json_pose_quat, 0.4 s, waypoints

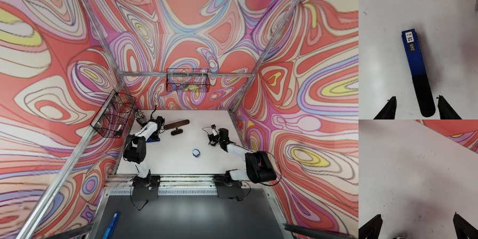R 372 -256 87, 79 10 -61, 32 -91 27, 93. L 332 295 90, 9 36 -93, 99 -12 5, 51. Camera -108 64 896, 62 0 -78, 0 -100 0
{"right": {"position": [0.372, -0.256, 0.087], "rotation": [0.047, 0.871, 0.209, 0.442], "gripper": 0.093}, "left": {"position": [0.332, 0.295, 0.090], "rotation": [0.107, -0.730, -0.656, -0.159], "gripper": 0.051}}

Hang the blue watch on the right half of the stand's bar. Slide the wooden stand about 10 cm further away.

{"right": {"position": [0.327, -0.210, 0.086], "rotation": [0.039, 0.846, 0.440, 0.298]}, "left": {"position": [0.328, 0.251, 0.096], "rotation": [0.014, -0.849, -0.462, -0.256], "gripper": 0.052}}
